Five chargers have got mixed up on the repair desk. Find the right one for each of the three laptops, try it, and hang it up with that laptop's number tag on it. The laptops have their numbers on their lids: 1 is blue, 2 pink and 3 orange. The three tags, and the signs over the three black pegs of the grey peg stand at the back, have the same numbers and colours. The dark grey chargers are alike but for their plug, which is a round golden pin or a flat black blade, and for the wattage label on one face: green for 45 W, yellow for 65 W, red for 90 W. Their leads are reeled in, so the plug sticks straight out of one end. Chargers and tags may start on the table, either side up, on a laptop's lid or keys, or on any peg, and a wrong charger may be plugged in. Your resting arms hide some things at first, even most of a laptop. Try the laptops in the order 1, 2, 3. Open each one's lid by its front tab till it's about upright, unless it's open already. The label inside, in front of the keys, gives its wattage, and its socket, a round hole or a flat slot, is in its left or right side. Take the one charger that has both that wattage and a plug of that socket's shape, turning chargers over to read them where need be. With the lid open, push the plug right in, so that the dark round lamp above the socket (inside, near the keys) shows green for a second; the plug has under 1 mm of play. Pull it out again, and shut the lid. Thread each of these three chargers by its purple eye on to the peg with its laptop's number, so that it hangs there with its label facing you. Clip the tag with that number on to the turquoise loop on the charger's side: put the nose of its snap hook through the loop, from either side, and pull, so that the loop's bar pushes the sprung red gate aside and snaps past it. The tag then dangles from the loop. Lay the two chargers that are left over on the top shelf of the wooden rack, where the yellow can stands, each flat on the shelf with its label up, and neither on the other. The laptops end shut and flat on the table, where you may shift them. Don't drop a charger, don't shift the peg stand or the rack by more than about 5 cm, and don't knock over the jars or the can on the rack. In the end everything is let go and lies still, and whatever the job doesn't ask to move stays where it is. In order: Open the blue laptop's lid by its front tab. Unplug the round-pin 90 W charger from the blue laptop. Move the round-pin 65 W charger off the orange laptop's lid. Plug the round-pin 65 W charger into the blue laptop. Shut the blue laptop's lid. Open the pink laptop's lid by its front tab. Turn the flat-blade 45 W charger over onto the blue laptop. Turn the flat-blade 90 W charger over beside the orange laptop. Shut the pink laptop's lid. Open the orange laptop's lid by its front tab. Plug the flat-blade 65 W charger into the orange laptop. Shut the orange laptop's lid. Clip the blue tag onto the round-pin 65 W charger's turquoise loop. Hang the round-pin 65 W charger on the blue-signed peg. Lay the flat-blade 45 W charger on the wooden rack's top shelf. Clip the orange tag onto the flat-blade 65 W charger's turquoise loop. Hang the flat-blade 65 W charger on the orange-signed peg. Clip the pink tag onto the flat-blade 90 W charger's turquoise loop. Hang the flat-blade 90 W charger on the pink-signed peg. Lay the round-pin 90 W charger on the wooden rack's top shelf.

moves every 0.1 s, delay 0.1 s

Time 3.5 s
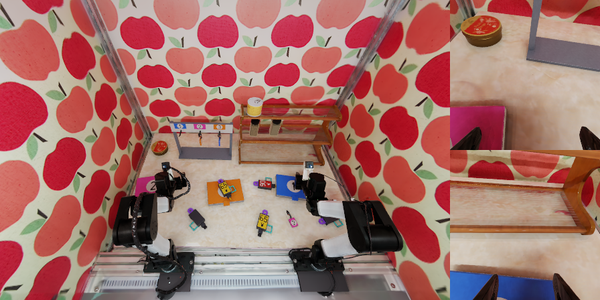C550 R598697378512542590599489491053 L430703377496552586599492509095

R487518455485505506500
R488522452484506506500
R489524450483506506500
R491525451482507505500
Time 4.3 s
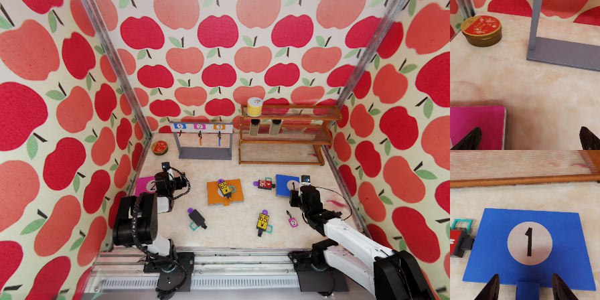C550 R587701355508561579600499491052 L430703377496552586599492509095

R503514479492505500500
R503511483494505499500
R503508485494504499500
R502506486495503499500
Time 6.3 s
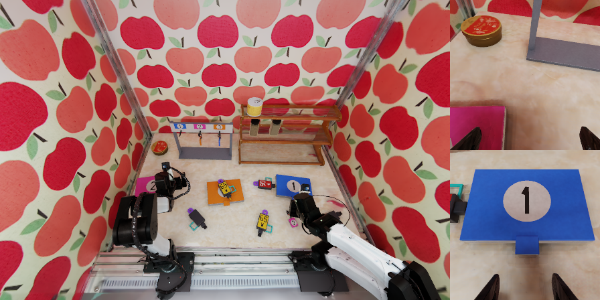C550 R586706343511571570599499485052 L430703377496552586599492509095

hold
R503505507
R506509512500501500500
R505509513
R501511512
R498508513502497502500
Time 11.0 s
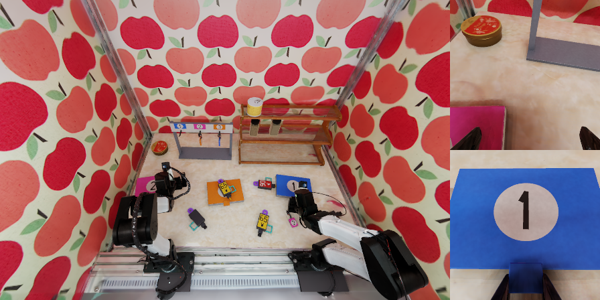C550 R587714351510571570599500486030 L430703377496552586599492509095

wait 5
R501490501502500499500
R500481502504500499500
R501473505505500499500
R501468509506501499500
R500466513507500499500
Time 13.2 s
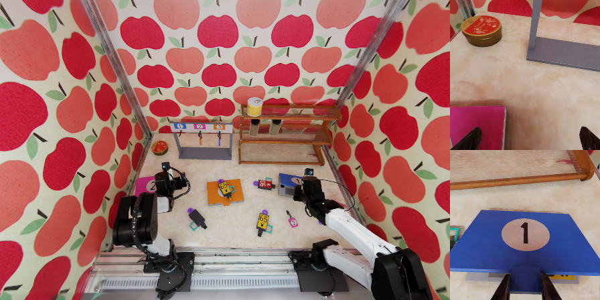C550 R591695358516567572598495483031 L430703377496552586599492509095

R493474521513498503500
R493474521513498503500
R493475520513498504500
R493478518512498504500
R493483514509498504500
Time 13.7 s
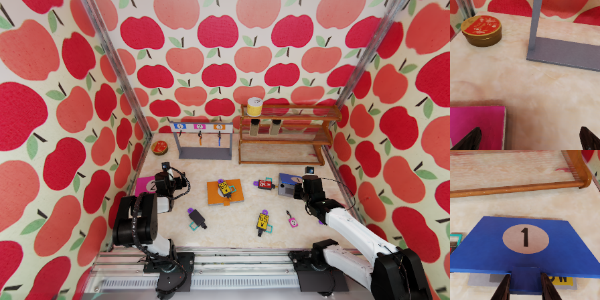C550 R592692360516563576598496483031 L430703377496552586599492509095

R492487511507498504500
R492491508505497503500
R493494505504498503500
R494496503502498502500
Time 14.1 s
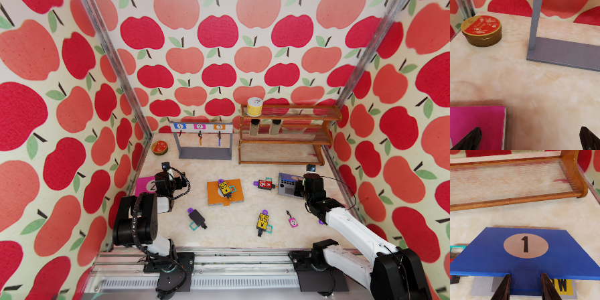C550 R592690362516560579598497482030 L430703377496552586599492509095

R495499501501498502500
R495500500
R496501499
R496502499
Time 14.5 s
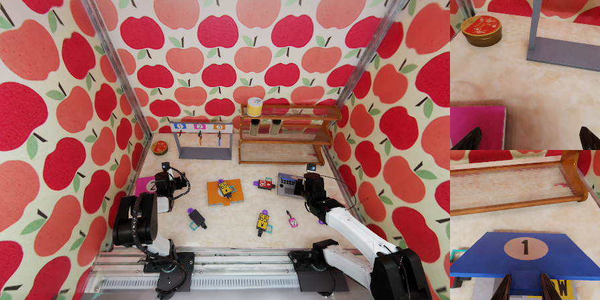C550 R591688363515558580598499482030 L430703377496552586599492509095

R496502498
R497502498
R497502498
R497502498
R497502498
R497502498
R497503498
R499503498
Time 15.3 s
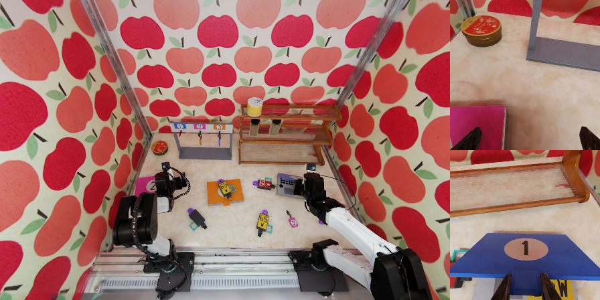C550 R591688363514558580599499483030 L430703377496552586599492509095

R500503498
R500503498
R501503498
R501503498
R502499504492500501490 L508499500499504501475
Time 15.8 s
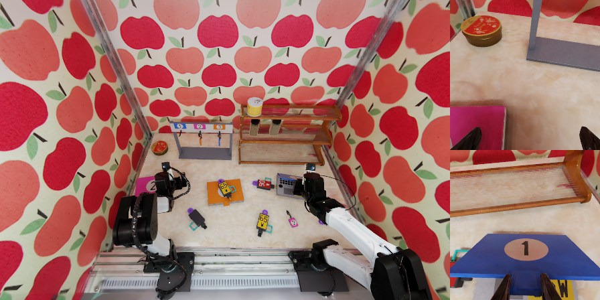C550 R590688363514558580599500484030 L430703377496552586599492509095

R503494510485500502490 L517497500499507502475
R504492516479500503490 L531495499497514504487
R506492517478501503490 L542491499497519506500
R506496511484501502490 L533489500498517505500
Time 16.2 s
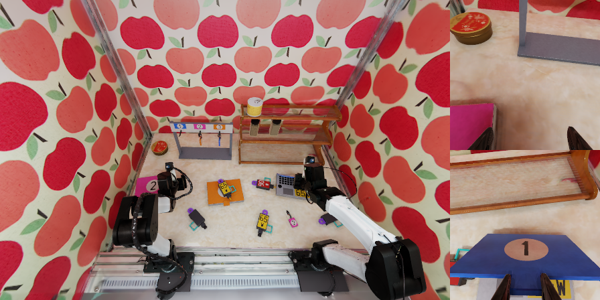C550 R590685368511569571599500485030 L436704377501554584600494503071

R507498510484501502490 L535487501498518506500
R508498512483501502490 L538487501498520506500
R507499510485502501490 L533489501498517505500
R507500511484502501490 L537488500498519505500
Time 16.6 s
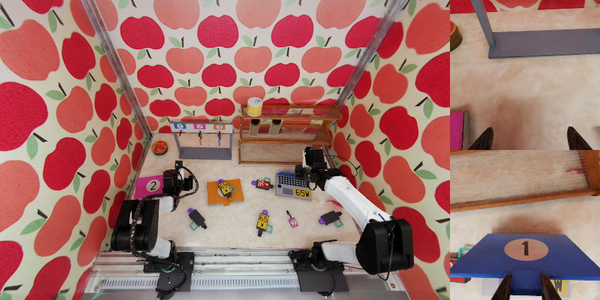C550 R590683373508581559599500486030 L446702377513557581599499485071

R508500512482502501490 L539488499497520506500
R509501509484502501490 L533488499498517505500
R510502510483502501490 L538486499498519505500
R511502510482502501490 L539488497497520506500
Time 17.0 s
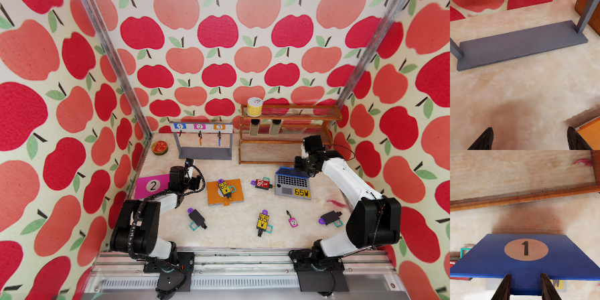C550 R590681378506589546599500486030 L457700377524560576595502468071

R510502507484501501490 L532489498498517505500
R510504508483501501490 L537489498498519505500
R511504508481501501490 L539492496496520505500
R510504506483501501490 L532493497497517504500
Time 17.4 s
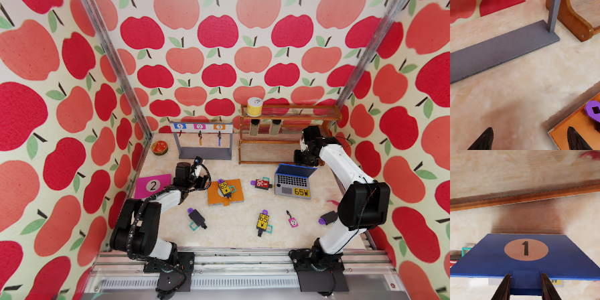C550 R591681384504595532599501486030 L467697378533563570588506453071

R510505499488501500490 L537496496496519505500
R509505491492502499490 L539501494494521506500
R509505489493502499490 L532501496495517505500
R509505489493502499490 L537499495496519505500
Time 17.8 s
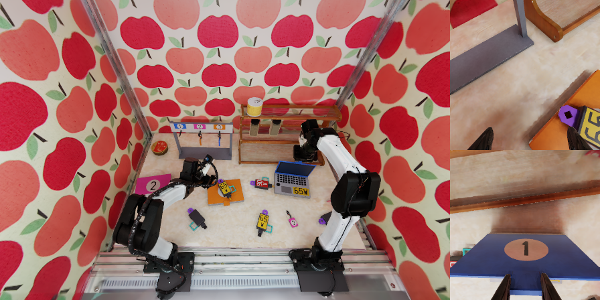C550 R591680387503597526599501486030 L478696378541567562578509438071

R509505488494502499490 L539501493495521506500
R509505488494502499490 L532501495496517505500
R509505488494501499490 L537502494495520505500
R509505488494501498490 L538504492495521505500
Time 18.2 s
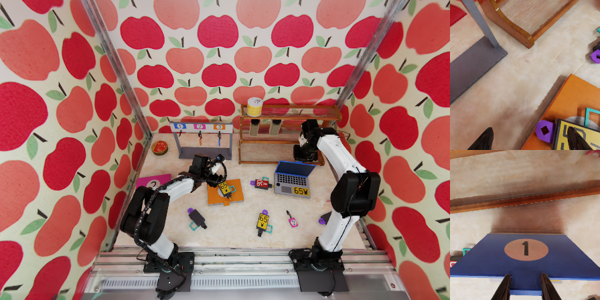C550 R591680387502597525599502486030 L490696378548572551564511424071

R508506489494501498490 L532503494495517504500
R506506489494501498490 L536504492495519504500
R505505490495501498490 L537506490494521505500
R504505492495501498490 L532505494495518504500
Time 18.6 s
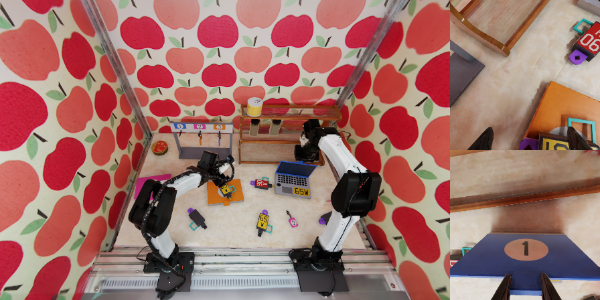C550 R592680387502597524599502486030 L499697378551575541552511415071

R503505493496501498490 L535507491495520505500
R502504495497501498490 L536509489494521505500
R501504496 L531506491495518504500
R501504496 L534508489494520504500
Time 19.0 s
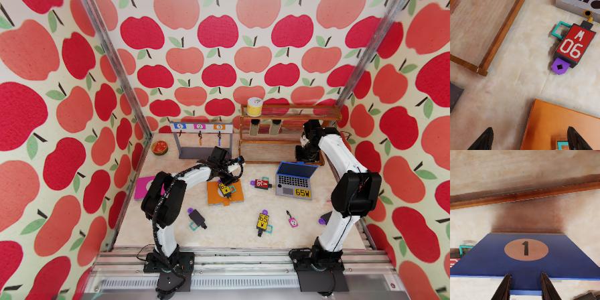C550 R593681386503597523599501485030 L511699379553579530536511407071

R501504496 L536509487493521506500
R501504496 L530507491494518504500
R501504496 L533509487494519505500
R501504496 L531510484493520506500
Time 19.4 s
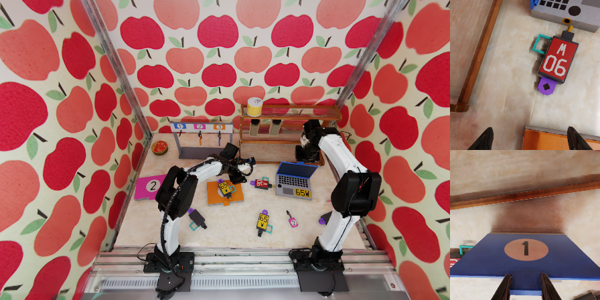C550 R593681386503597523599501485030 L522701379554582519519510402071

R501504496 L528508488493518505500
R501504497 L526509486493517504500
R502504497 L520509483492516505500
R502504497 L519508485492514504500
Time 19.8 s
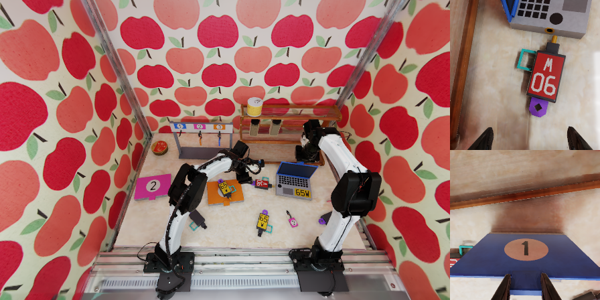C550 R593681386503597522599500484030 L532703379551585508502508400071

R502504497 L517507485493513504500
R501504497 L513507485493511503500
R501503498 L507506486493509502500
R501503498 L506505487494507502500
